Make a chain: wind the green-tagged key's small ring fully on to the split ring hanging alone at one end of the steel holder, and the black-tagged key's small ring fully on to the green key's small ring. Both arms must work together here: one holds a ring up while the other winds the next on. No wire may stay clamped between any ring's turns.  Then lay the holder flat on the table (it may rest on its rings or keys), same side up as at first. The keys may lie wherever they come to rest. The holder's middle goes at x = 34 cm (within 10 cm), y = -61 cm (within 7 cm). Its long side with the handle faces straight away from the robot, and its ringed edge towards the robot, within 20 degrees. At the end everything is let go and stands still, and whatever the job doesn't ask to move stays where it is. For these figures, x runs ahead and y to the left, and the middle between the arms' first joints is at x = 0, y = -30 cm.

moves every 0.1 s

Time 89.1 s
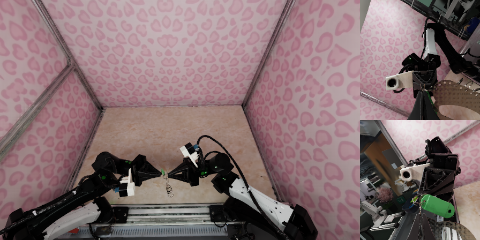C550 R490644298404486475471553580001 L482638300596486476500587451001

R499502501
R499502502
R499502502 L500498500
R500501502 L500497500
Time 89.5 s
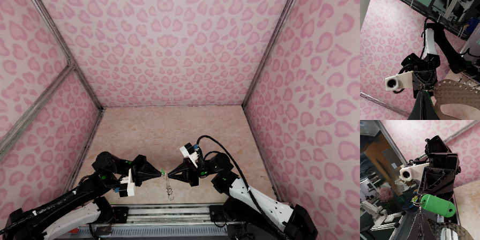C550 R490644298404486475471553580001 L482638300596487476500587451001

R500501502 L500497500
L500497500
L500497500
L500497500
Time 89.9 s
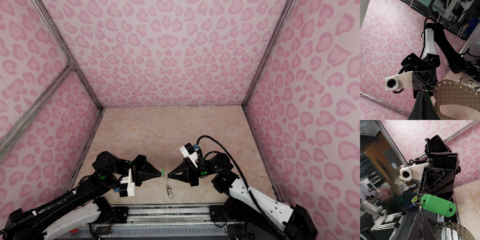C550 R490644298404486475471553580001 L482638300596487476500587451001

L500497500
L500497500
L500497501
L500498500
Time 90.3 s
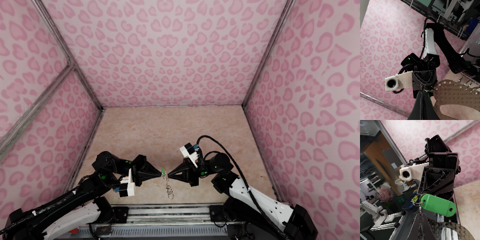C550 R490644298404486475471553580001 L482638300596487476499587451001

L500498500
L500498500
L500498500
L500498501
L500498501
L500498500
R499498496499498502499 L500495495500502497500
R498495490499494504499 L500493490500505495500
R498496491499495503499 L500494491500505496500
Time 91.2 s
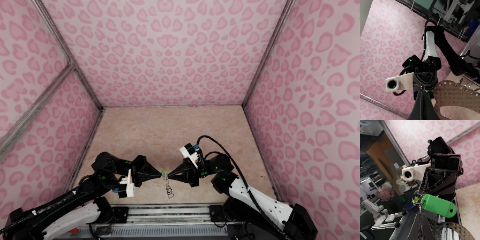C550 R490642297405484472468551580001 L482636298595485474501587452001

R498498490497493502499 L500497490499506496500
R498500490496493501499 L500499490499507497500
R498501488496492501499 L500500489498507497500
R498503491496494500499 L499503492498505498500
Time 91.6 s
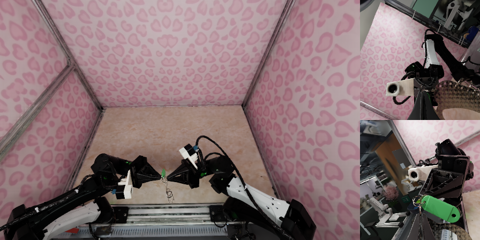C550 R489640294408480467461548578001 L482634296593481468502588452001

R498504492495494499499 L499504493498505498500
R498504492495494499499 L500504493498505498500
R499504490496493499499 L500504491498506498500
R498504490496492499499 L500504491497505499500
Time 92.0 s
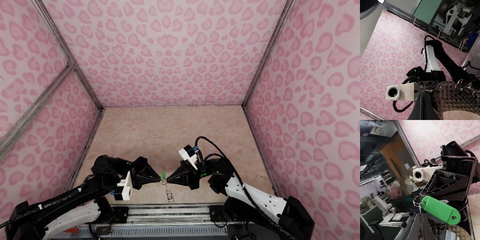C550 R489638291410477463456547577001 L483633293591478464503588452001

R498506492496494498499 L500506494497504500500
R498507495495495497499 L500507497497502501500
R499508497495497496499 L500509499497501501500
R499508498496497496499 L500509500497501501500
